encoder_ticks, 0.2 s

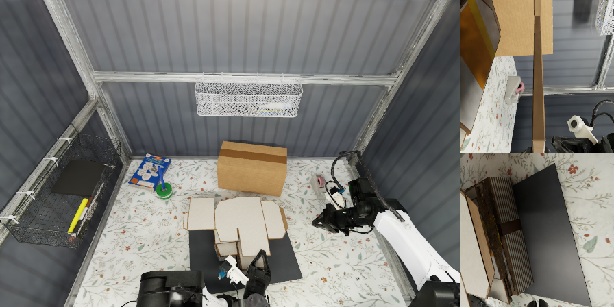R joints -1 83 65 -55 -34 17, 300 -213 171, 24 56 -79, -14 -79 -60, 0. L joints -83 106 32 67 -69 -93, 195 -27 146, 97 -25 -5, 3 -7 100, 3. Camera -84 62 902, 69 3 -72, 4 -100 0
2034,2988,2786,1419,1666,2245,0,1099,3256,2413,2806,1264,986,3

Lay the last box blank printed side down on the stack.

2034,2988,2786,1419,1666,2245,0,1092,3348,2396,2932,1253,968,0
